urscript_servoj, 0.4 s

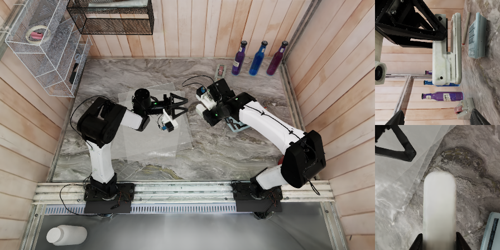R joints 34 83 64 -44 -3 -7, 286 -106 145, 34 31 -89, 66 -76 -1, 29. L joints -25 115 46 66 60 91, 336 -7 145, 9 -100 -2, -2 2 -100, 68. Camera -165 -12 924, 46 -1 -89, -1 -100 0
servoj([0.5895, 1.4399, 1.1218, -0.7718, -0.0562, -0.1205]) # right
rq_move(177) # right
servoj([-0.4322, 2.0026, 0.8076, 1.1532, 1.0487, 1.5821]) # left
rq_move(72) # left

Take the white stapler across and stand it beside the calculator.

servoj([0.5824, 1.4348, 0.9371, -0.5607, 0.0513, 0.0760]) # right
rq_move(255) # right
servoj([-0.2806, 1.9885, 0.7783, 1.1908, 1.0709, 1.5703]) # left
rq_move(68) # left
